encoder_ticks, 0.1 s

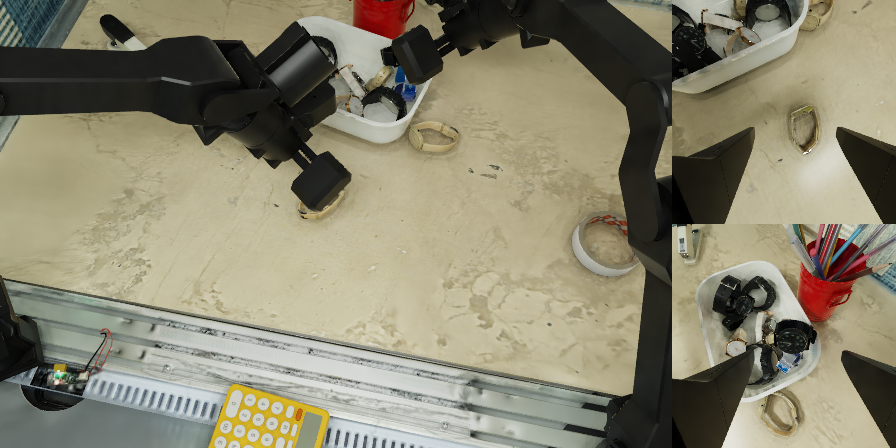R joints -28 127 112 -39 -16 -19, 491 -75 142, 40 50 -77, 77 -64 -1, 79. L joints 7 105 75 -35 -4 -7, 299 56 98, 34 -27 -90, -64 -77 -1, 75. Camera -102 -64 710, 45 9 -89, 19 -98 0
1727,3489,3326,1608,1871,1834,79,2123,3243,2902,1653,2004,1965,75

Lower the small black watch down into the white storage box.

1732,3492,3324,1622,1878,1853,78,2097,3211,2817,1708,2021,2002,75
